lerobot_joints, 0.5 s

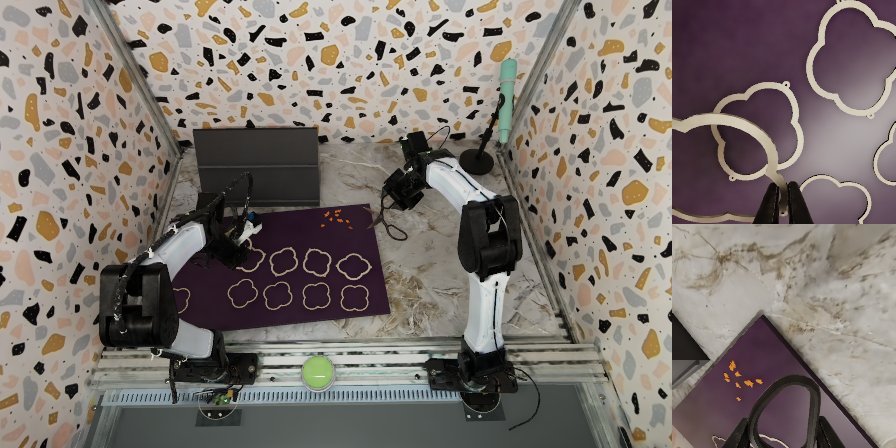R joints 17 120 99 -50 -18 57, 445 -126 113, 23 38 -90, -56 -70 -44, 39. L joints 2 82 48 -45 11 37, 267 277 76, 22 -20 -95, -61 -79 3, 5. Camera -199 -11 928, 56 4 -82, 3 -100 -2
{"right_j1.pos": 16.7, "right_j2.pos": 120.1, "right_j3.pos": 99.2, "right_j4.pos": -50.1, "right_j5.pos": -17.9, "right_j6.pos": 57.4, "right_grip.pos": 42, "left_j1.pos": 2.1, "left_j2.pos": 81.7, "left_j3.pos": 48.4, "left_j4.pos": -45.0, "left_j5.pos": 11.4, "left_j6.pos": 37.0, "left_grip.pos": 6}

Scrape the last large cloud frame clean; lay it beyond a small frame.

{"right_j1.pos": 19.2, "right_j2.pos": 129.5, "right_j3.pos": 113.3, "right_j4.pos": -42.2, "right_j5.pos": -23.1, "right_j6.pos": 63.3, "right_grip.pos": 0, "left_j1.pos": -10.3, "left_j2.pos": 79.0, "left_j3.pos": 47.8, "left_j4.pos": -27.8, "left_j5.pos": 11.8, "left_j6.pos": 25.5, "left_grip.pos": 0}
